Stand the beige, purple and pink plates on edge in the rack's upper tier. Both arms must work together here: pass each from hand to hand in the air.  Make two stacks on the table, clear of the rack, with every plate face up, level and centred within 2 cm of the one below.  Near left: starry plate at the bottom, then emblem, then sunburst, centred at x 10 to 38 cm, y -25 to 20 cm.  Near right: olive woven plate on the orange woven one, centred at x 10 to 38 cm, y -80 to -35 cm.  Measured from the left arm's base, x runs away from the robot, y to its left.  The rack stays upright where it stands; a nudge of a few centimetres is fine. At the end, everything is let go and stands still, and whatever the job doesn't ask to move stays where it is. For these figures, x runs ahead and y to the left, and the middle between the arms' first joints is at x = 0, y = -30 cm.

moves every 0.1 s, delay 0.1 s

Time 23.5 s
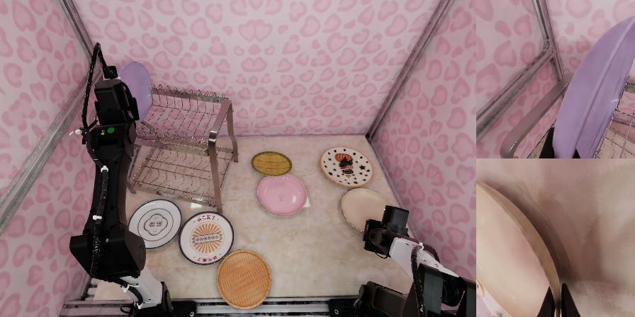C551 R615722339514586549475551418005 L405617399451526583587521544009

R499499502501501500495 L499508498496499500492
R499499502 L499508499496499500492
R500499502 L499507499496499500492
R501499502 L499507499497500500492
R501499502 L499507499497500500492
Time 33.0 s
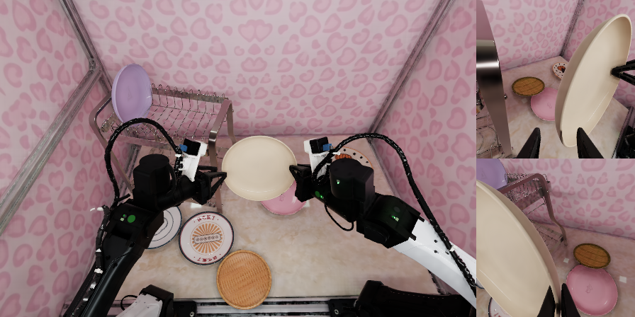C551 R534633348453535581588517544005 L487634345572530563569471434038

L516497511504501498500
L512501513
L509502512
L507503512
L507504511
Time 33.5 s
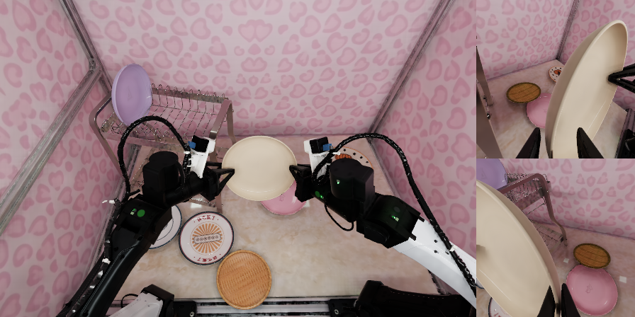C551 R534633348453535581588517544005 L492633347574526562567472431038

L507506511
L508506511
L506505509
L504504507500498500461
L502503505500498500461
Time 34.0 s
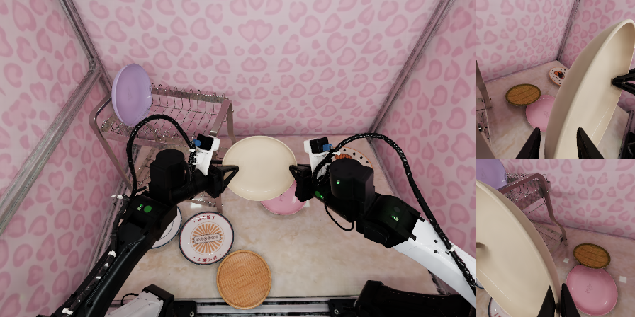C551 R534633348453535581588517544005 L494634350574526562567472432027

L502502504500499500484
R498501502 L503503502499500500492
R498501502 L503503502499500500492
R498501502 L502503503499500500492
R498501502 L503503502
R498501501 L502503502
